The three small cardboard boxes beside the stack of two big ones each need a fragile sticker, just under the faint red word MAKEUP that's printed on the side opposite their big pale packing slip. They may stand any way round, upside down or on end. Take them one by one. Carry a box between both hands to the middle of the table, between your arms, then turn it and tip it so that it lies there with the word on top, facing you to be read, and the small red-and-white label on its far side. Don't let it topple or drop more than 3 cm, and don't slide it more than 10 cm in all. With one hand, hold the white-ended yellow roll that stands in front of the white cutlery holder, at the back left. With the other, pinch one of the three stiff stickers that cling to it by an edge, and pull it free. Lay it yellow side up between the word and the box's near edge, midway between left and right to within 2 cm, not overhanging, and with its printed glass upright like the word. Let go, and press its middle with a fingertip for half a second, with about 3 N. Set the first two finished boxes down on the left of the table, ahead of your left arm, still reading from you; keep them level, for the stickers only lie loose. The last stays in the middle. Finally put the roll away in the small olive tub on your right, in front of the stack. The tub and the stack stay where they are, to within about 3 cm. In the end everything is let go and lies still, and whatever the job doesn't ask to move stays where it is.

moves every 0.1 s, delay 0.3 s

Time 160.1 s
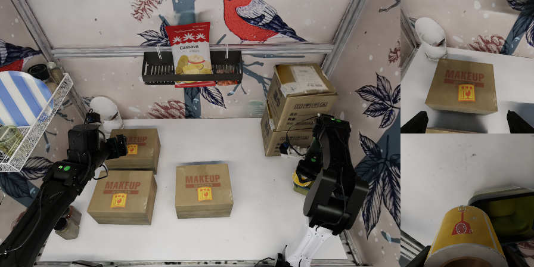C550 R603691362502600497555501584071 L424654370498550587599488508082

R507512511504491502490
R496520504503494502490
R493528502502496503490
R494530502502497502490
R496528505504498501490
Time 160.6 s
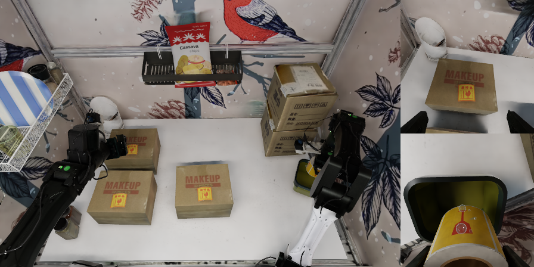C550 R616698370502600500544499590071 L424654370498550587599488508082

R496528505504498501490
R495529503503498502490
R495525503502498502490
R495522502502498502490
R494517502501498502490
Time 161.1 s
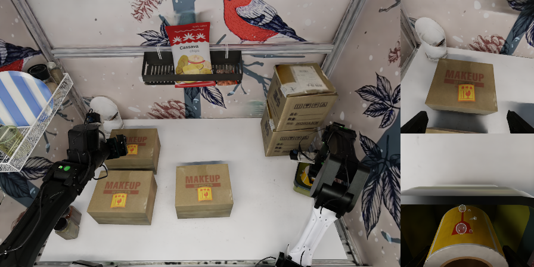C550 R615712369501600498543501590071 L424654370498550587599488508082

R493514500500498503490
R494508500500499503490
R494505500500499503490
R493503499500499503514
R492502499500499503507
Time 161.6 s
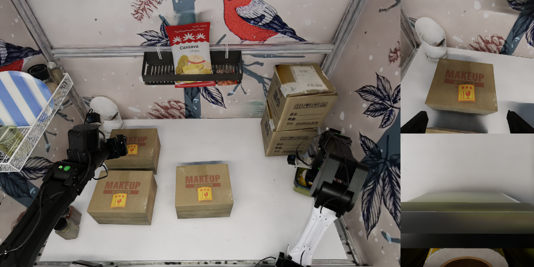C550 R615719369501600499543500590071 L424654370498550587599488508082

R492502498499499503505
R492502497499499503500
R493502498499499503500
R494501498499499503500
R495500498
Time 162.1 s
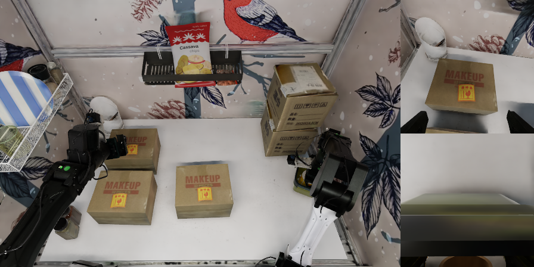C550 R615719369501600500543500590078 L424654370498550587599488508082

R493489492496499503500
R491478486493499503500
R494460489495499502500
R498445496
R498436498502501499500
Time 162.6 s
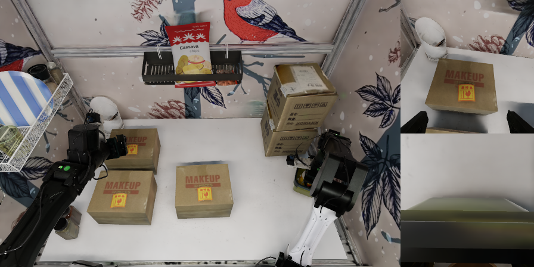C550 R613718367497600497542504591078 L424654370498550587599488508082

R495433496504501497500
R483440482503501498500
R474445474
R472455472
R474466473501501499500
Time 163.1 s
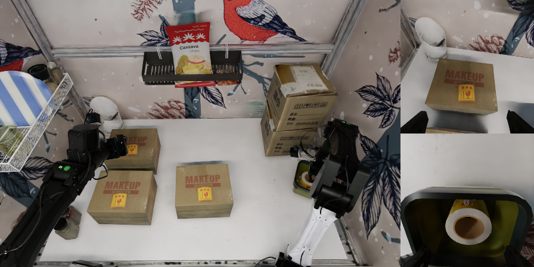C550 R612701367497600497541504591078 L424654370498550587599488508082

R485480482
R493489489
R499493496501503499500
R500493497502502498500
R500492498502502498500
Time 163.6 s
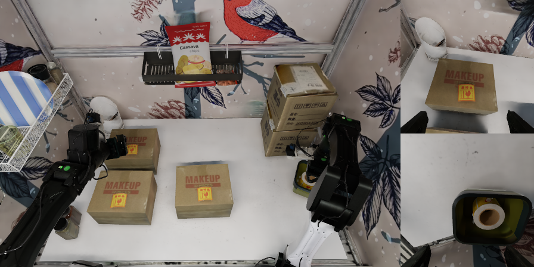C550 R603690359497600498539503592078 L424654370498550587599488508082

R501492498502502498500
R501491500503502498500
R501493500
R501496500
hold
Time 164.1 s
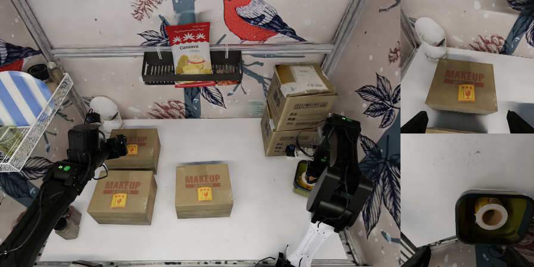C550 R603689359497600498541503591078 L424654370498550587599488508082

hold
R501501501
R502501500
R501501500
R501501501
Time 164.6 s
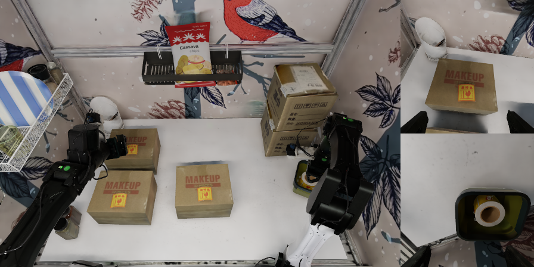C550 R603688359498600500542501591078 L424654370498550587599488508082

hold
hold
hold
hold
hold
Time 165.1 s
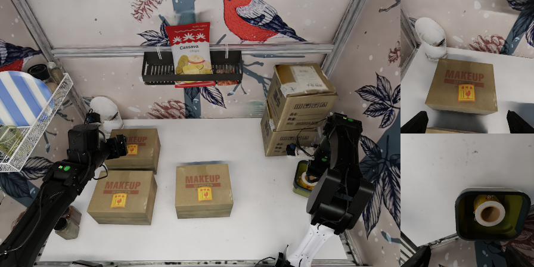C550 R603688359498600500542501591078 L424654370498550587599488508082

hold
hold
hold
hold
hold
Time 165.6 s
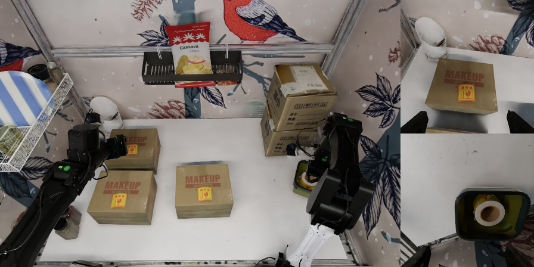C550 R603688359498600500542501591078 L424654370498550587599488508082

done
